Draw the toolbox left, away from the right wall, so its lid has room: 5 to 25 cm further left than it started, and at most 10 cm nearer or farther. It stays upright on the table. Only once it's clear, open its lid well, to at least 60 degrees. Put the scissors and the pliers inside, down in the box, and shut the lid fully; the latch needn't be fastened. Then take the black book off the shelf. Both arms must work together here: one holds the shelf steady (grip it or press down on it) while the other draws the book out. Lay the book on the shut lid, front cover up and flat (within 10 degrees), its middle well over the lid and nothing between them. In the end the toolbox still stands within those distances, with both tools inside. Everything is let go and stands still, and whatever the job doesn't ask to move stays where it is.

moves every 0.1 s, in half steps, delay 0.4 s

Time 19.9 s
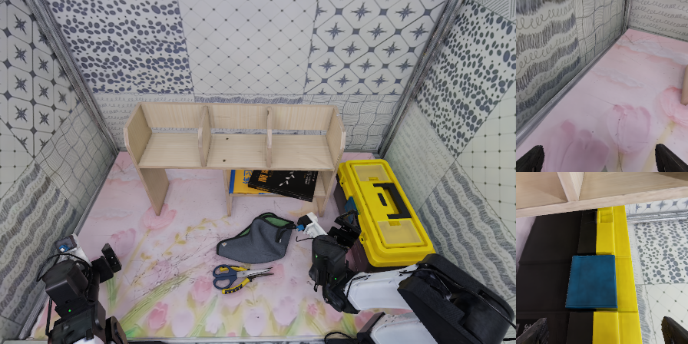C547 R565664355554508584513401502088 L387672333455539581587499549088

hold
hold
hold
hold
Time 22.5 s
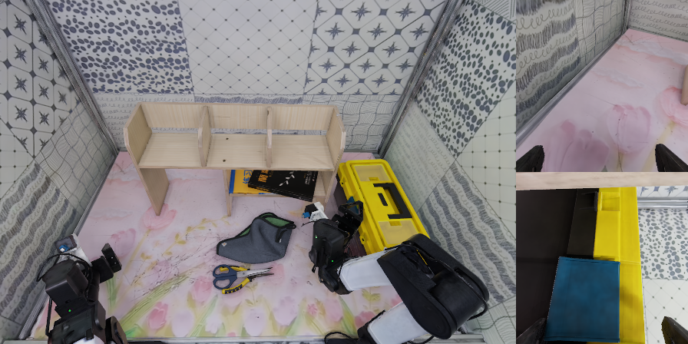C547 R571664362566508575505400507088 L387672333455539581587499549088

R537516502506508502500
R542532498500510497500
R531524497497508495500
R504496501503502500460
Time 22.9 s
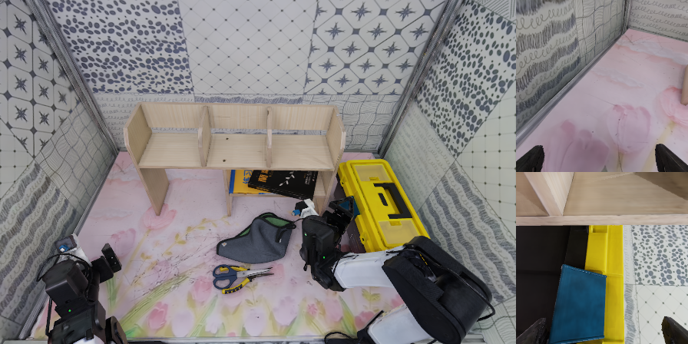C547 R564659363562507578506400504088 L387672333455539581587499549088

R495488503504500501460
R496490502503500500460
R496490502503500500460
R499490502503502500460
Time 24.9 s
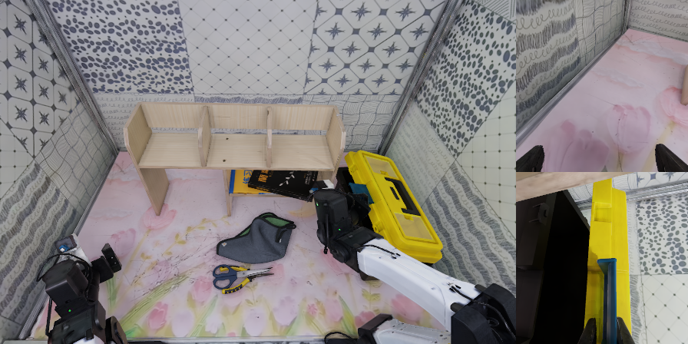C547 R574645364564525573530405506012 L387672333455539581587499549088

R545418495490480577490
R551418500493482573490
R567420505500488561490
R578418508509494550490
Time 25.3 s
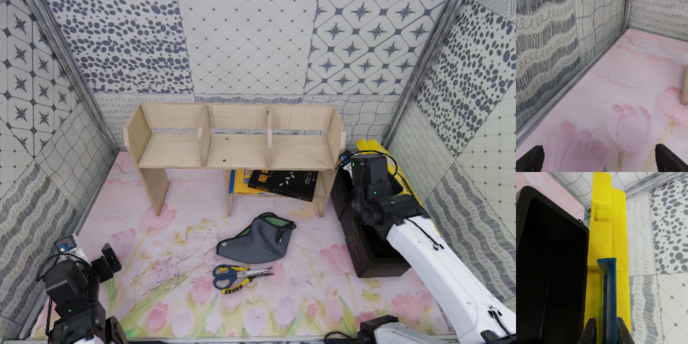C547 R583631366550549571563423509011 L387672333455539581587499549088

R557436509514494534490
R537446509518492519490
R511460506518488507490
R498470506517488501490
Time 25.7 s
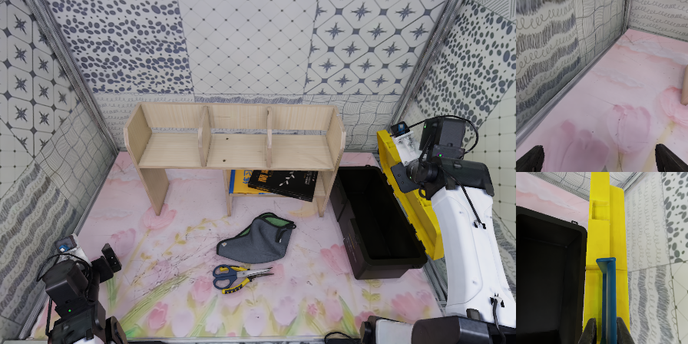C547 R598622367531568566588453508011 L387672333455539581587499549088

R490470510517486498490
R488468508515488497490
R487468510515488497490
R487468510515488497490
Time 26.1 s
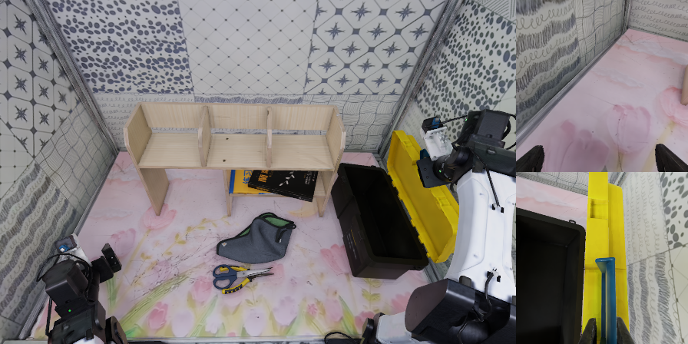C547 R608621366524573564594466504011 L387672333455539581587499549088

R487468510515488497490
R487468510515488497490
R488468508515488497490
R488470508515490497490
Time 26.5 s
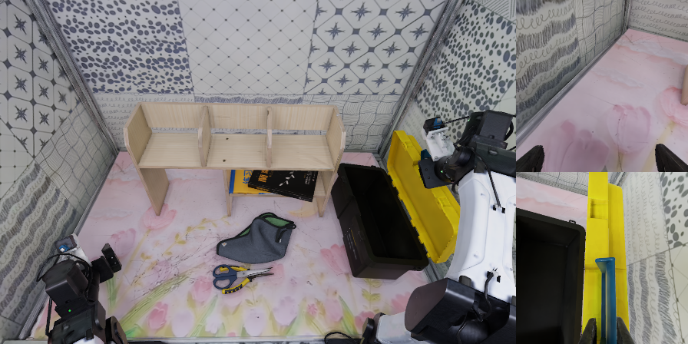C547 R608621366524573564594467504011 L387672333455539581587499549088

R491470508514492498490
R495472509512496497490
R503474510511500496490
R507476508509502495490
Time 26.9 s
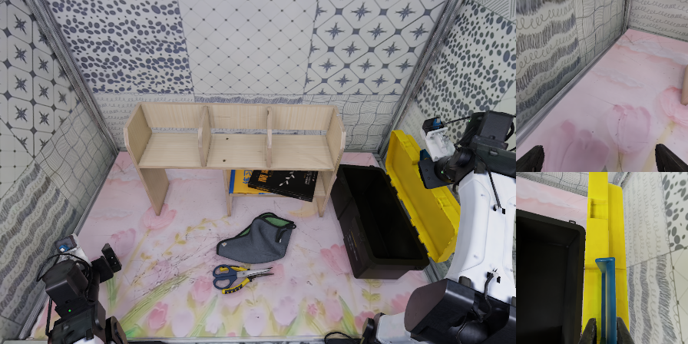C547 R607621366522573565594466506011 L387672333455539581587499549088

R507476508509502495490
R507476508509502495490
R501484506512506489490
R495492503512508482490
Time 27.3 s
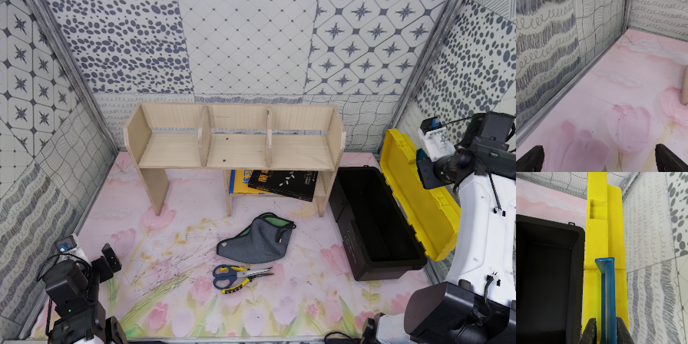C547 R606621366518572567594467509011 L387672333455539581587499549088

R478508495508506483490
R470524489501504486490
R485530490495506491490
R501534493491508495490
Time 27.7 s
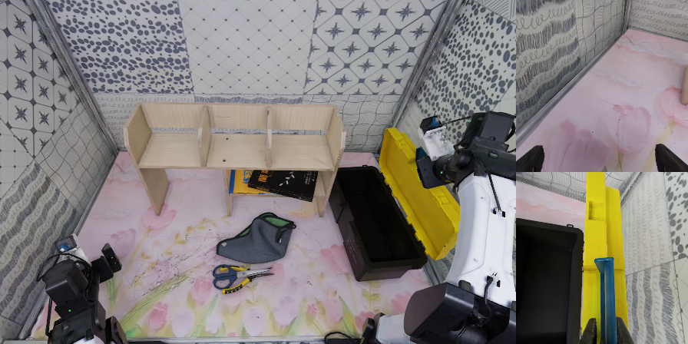C547 R605620367519570569594466509011 L387672333455539581587499549088

R511538493488510498534
R511538493487510500534
R509542489484508500526
R507578482468508505500
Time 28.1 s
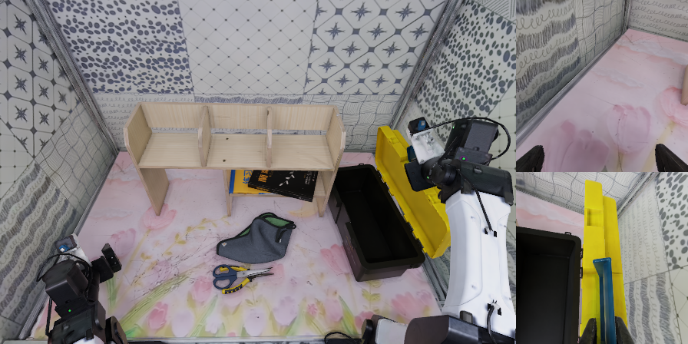C547 R599618366522563575591458508011 L387672333455539581587499549088

R509598482460508509500
R506594479460508509500
R502578476465506508500
R484530433469502506500
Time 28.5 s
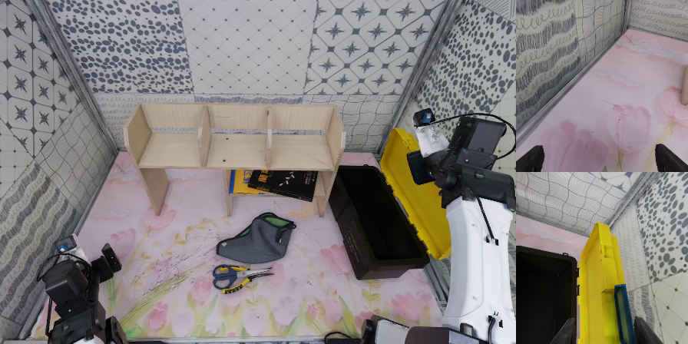C547 R599610368525552582589454502043 L387672333455539581587499549088

R467488397473500504500
R434482391474484500500
R403484397478472495500
R372526413471454495500
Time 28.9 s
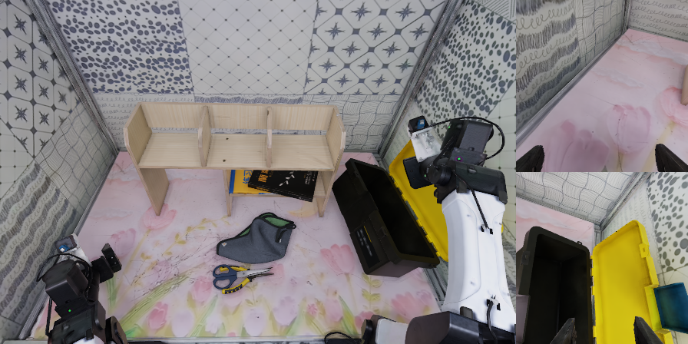C547 R601619368526561575590456504043 L387672333455539581587499549088

R362560426462448493500
R362582433458444492500
R363588434458444489500
R363582437462444490500
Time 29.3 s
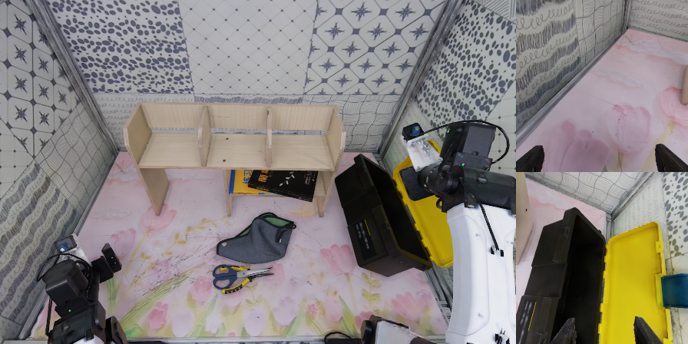C547 R590616357521567572589457514043 L387672333455539581587499549088

R364576440465444490500
R364578443466446491500
R365586448465446490500
R368594451465448490496
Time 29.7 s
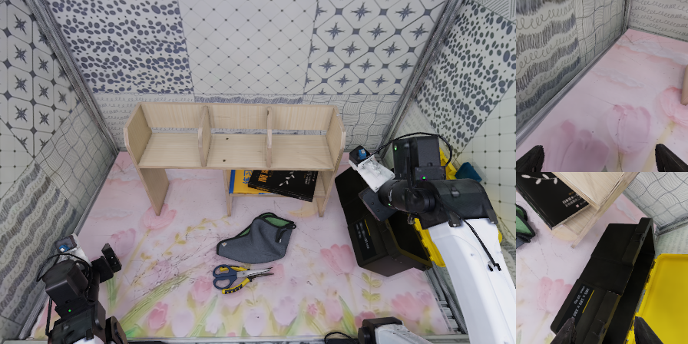C547 R564626349500577564576459550043 L387672333455539581587499549088

R368592456469448491500
R369592459471448492493
R365592461471448495500
R365596461469446493494
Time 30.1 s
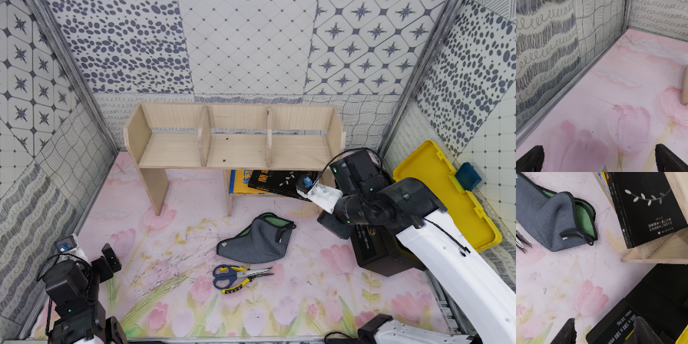C547 R539638342484586548551465579043 L387672333455539581587499549088

R364600458468444492500
R367598455466440491494
R365590454467440494495
R362580464470444496493
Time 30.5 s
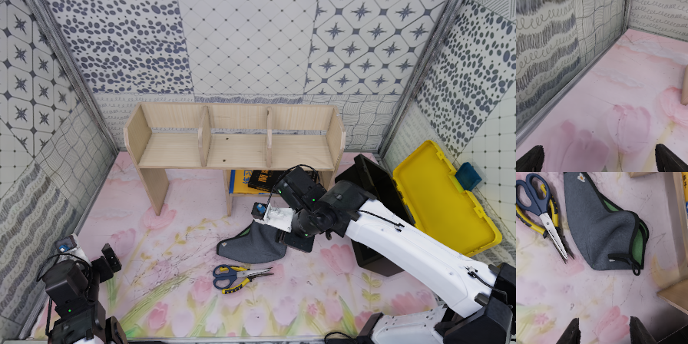C547 R517653337479593530526476594036 L387672333455539581587499549088

R361578469473448496500
R409550476478462498500
R459520478484476500500
R501492480488488498500
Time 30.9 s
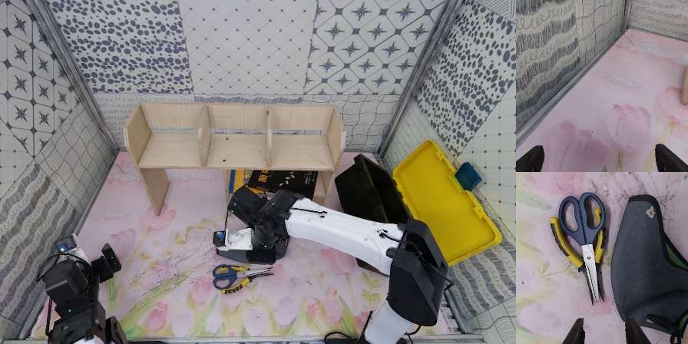C547 R495672332481598509498491600029 L387672333455539581587499549088

R508482483490492500500
R510482485491494498500
R510484485491494498500
R510486487491494498500
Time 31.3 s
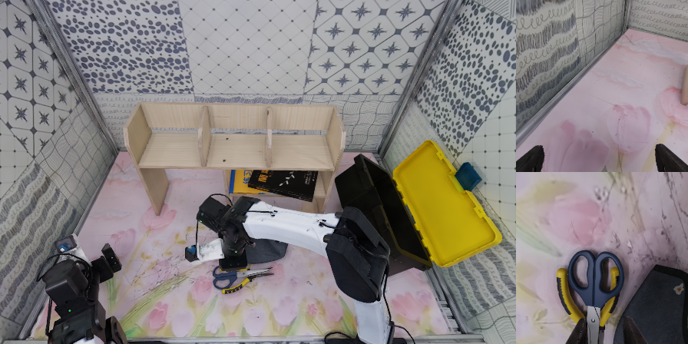C547 R480683331481598499481497598026 L387672333455539581587499549088

R512490489494496498500
R511494493
R507496495
R503494500
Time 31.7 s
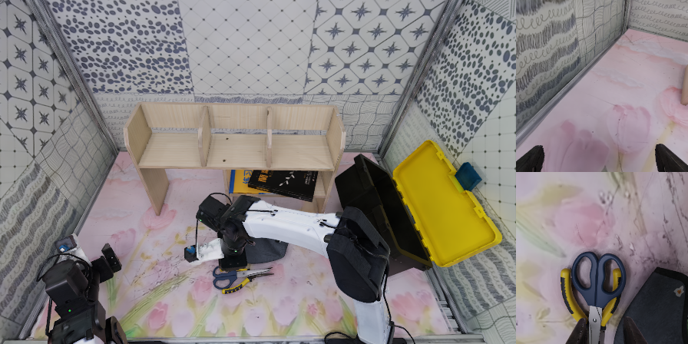C547 R480682330481598497479499598026 L387672333455539581587499549088

R502494501
R500494503
R499496502
hold
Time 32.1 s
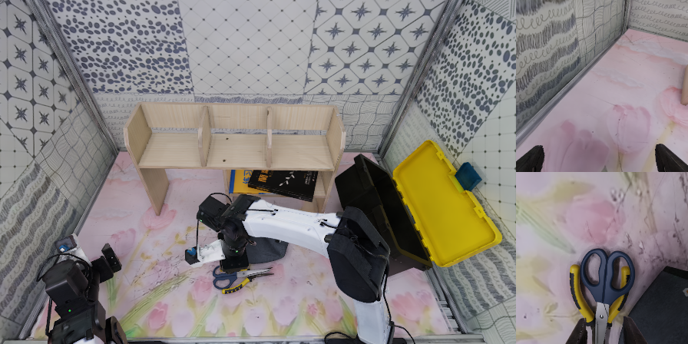C547 R481681328482598494477502597026 L387672333455539581587499549088

hold
R499504502
hold
hold
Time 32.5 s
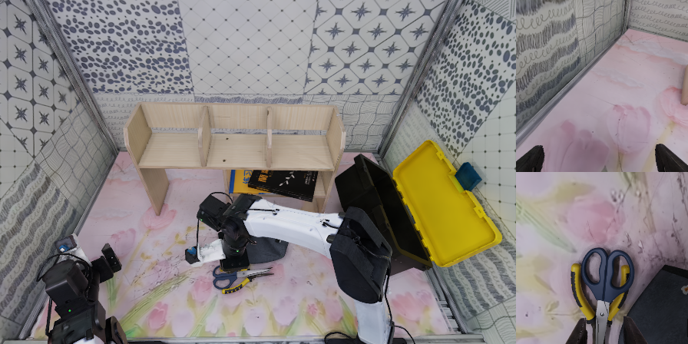C547 R481680328482598494477502597026 L387672333455539581587499549088

hold
hold
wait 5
R544474502493524505505
R589446504486546512505
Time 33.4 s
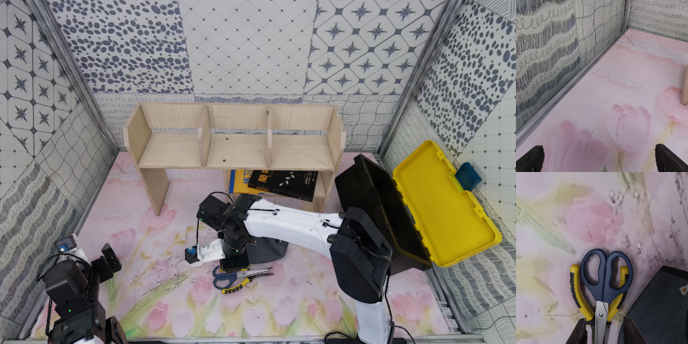C547 R480680328481598494477501597026 L387672333455539581587499549088

R622418508482560516509
R627396511484564523506
R621402502483562522509
R621418492478560518507
R620426488473558517510
R618426490474556520506
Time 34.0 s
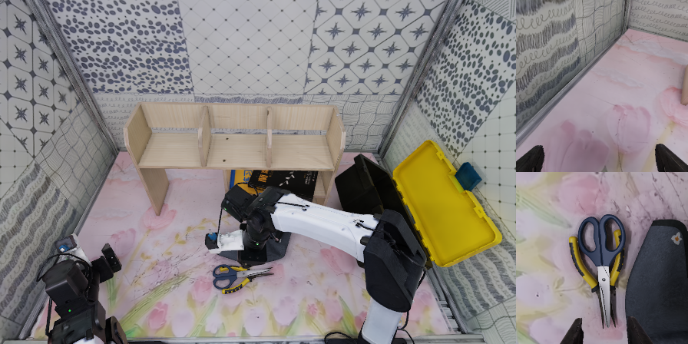C547 R494672331474597496499503600034 L387672333455539581587499549088

R616428493475556521509
R613430493477554523506
R607436498480552525508
R604436504483552528505
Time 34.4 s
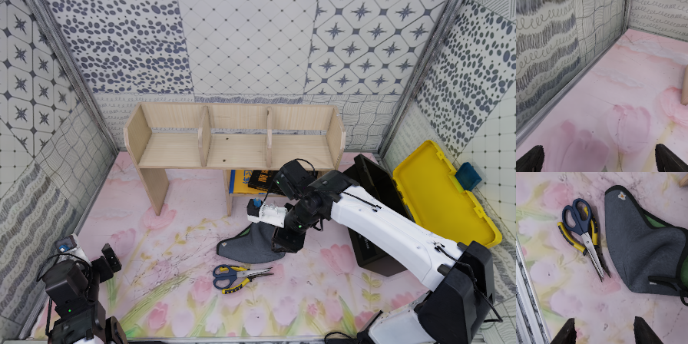C547 R515656335462592504532509594045 L387672333455539581587499549088

R602446507486552527500
R602452510488552528500
R601464511489550530500
R601472514492550529500
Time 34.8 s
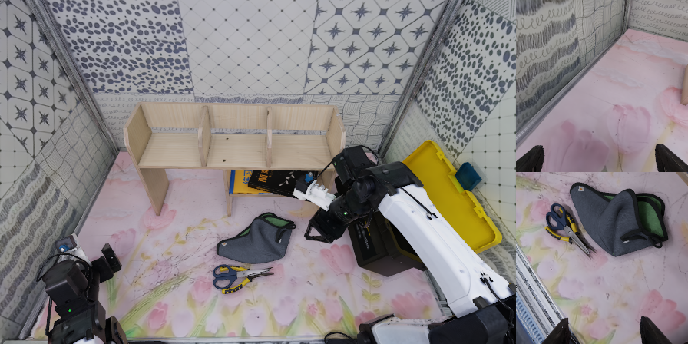C547 R536645338455589513561520577054 L387672333455539581587499549088

R603482521492550529500
R607490526493550528500
R609500530494548526500
R606508531497544523500
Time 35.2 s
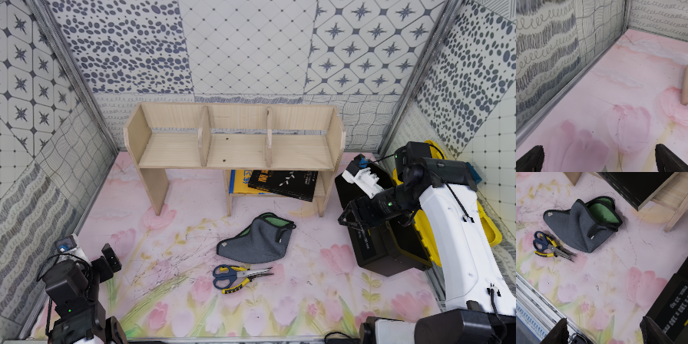C547 R558639342453584526582531549056 L387672333455539581587499549088

R595526525495536522500
R589540520495532522500
R556530516499518517500
R523518513501508511500
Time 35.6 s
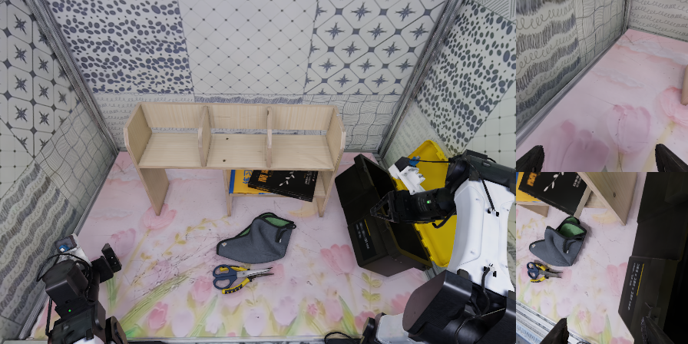C547 R579639346455581538589541518056 L387672333455539581587499549088

R497506510504498508500
R489500507504496508500
R488502506502496507500
R488502506502496507500
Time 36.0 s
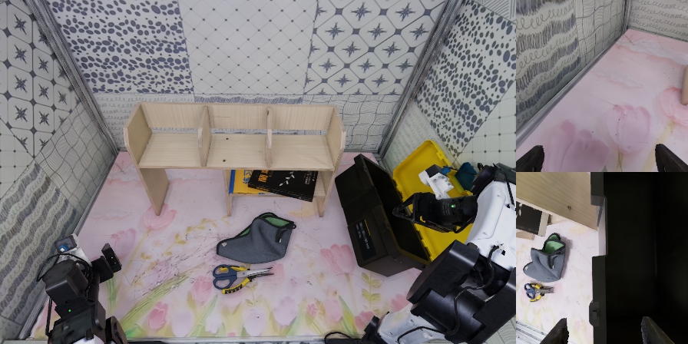C547 R593644348457579544588548500056 L387672333455539581587499549088

R491502505501496506500
R495502503
R498504503
R497502500
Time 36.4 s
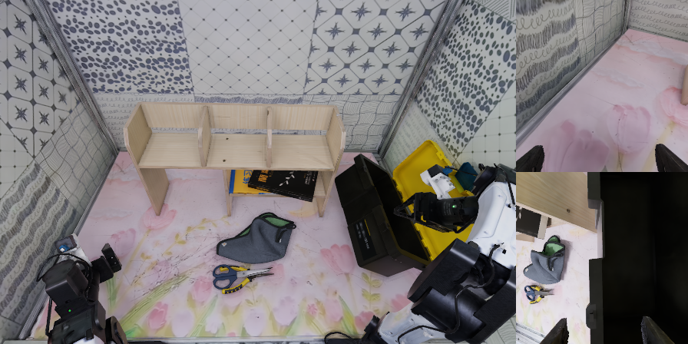C547 R594644348456578545587549500056 L387672333455539581587499549088

hold
hold
hold
hold
